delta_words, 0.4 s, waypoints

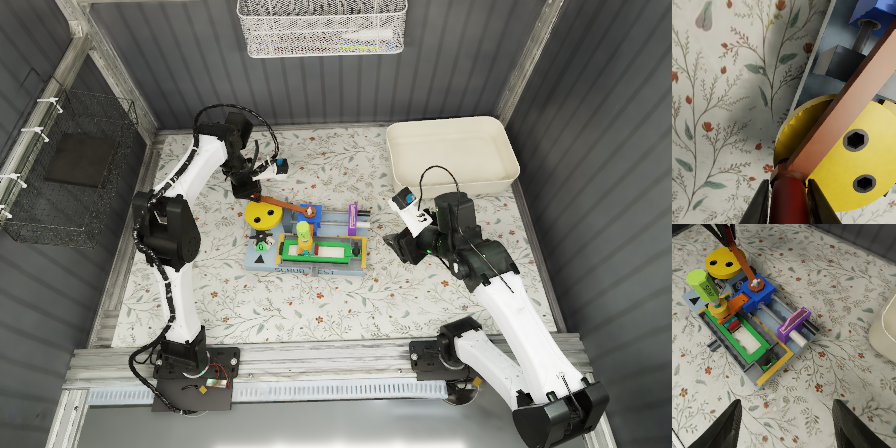R 116 739 411, -54 63 57, 73 1 68, 64. L -239 845 587, 16 99 5, 27 0 -96, 23. Camera 959, -2 86 50, 100 3 0

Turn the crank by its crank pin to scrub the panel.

R right 1 down 1 near 1 tipnear 1 tipright 1 open 1 L right 0 tipaway 0 close 23
